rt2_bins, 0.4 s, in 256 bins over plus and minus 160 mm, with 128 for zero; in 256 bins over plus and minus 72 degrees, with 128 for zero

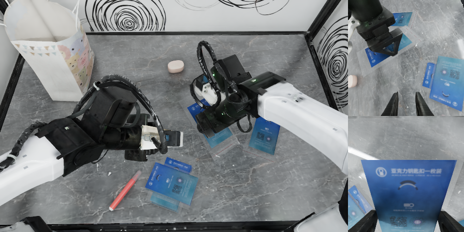R 314 -117 100, 18 24 -95, 56 -82 -10, 79. L 232 20 169, 25 -68 -69, -93 4 -37, 24. Camera 3 1 721, 47 -1 -88, 0 -100 1

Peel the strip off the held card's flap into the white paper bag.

0 125 149 143 149 135 96 76 128 128 128 128 128 128 189
